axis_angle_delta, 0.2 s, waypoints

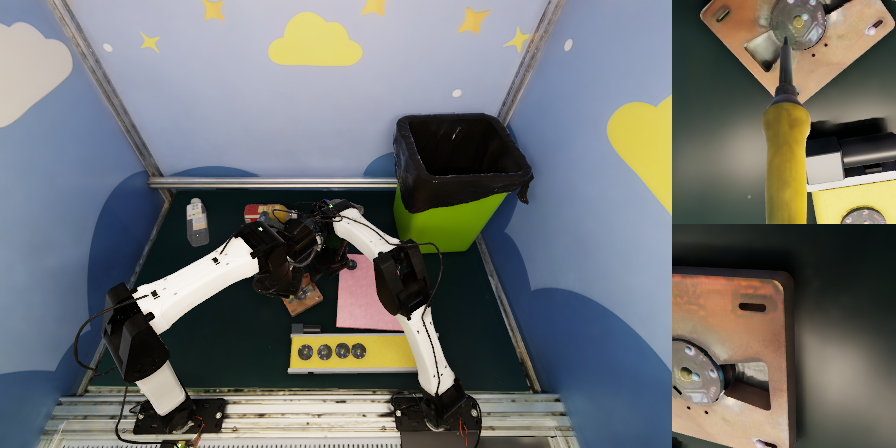R 348 -24 66, -21 26 -94, 46 -82 -33, 57. L 243 64 169, 12 -1 -99, -18 -98 -1, 14. Camera -121 -53 879, 64 -2 -77, -1 -100 1

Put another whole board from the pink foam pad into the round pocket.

right position: 0.1 0.8 1.7; rotation: 0.89 -0.33 0.31 3.5; gripper: 5.7
left position: 0.4 -0.5 0.4; rotation: -0.40 -0.92 -0.04 2.0; gripper: 0.0
